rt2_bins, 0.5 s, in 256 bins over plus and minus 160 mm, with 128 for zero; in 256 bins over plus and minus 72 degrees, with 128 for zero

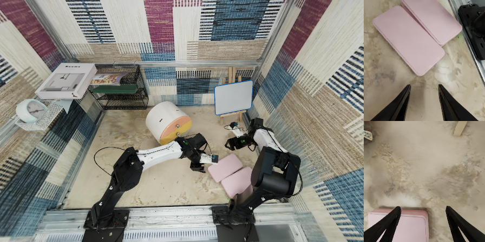R 350 -372 81, 33 32 -89, 39 -90 -18, 87. L 220 -189 59, -20 -54 -81, -96 27 6, 51. Camera -42 -62 800, 63 -1 -78, -3 -100 -1

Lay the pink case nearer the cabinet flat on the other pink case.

0 92 102 140 134 162 144 4 128 128 128 128 128 128 113
